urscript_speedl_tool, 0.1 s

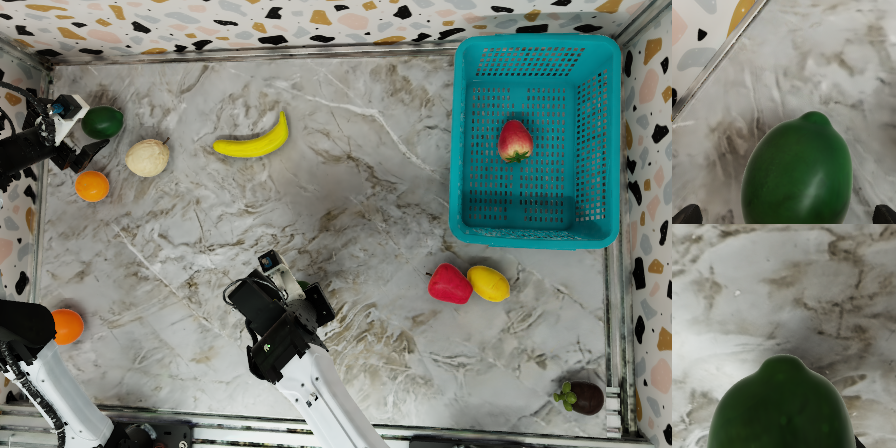R -151 804 -83, -8 99 12, 88 1 48, 52. L -585 793 258, 32 76 56, 62 27 -73, 89. Camera 854, -12 99 7, 99 12 0

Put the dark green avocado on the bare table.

speedl(in_tool([-0.004, 0.000, 0.023, 0.00, 0.00, 0.00]), a=5) # right
rq_move(144) # right
speedl(in_tool([0.000, 0.000, 0.031, 0.03, -0.06, 0.01]), a=5) # left
rq_move(14) # left
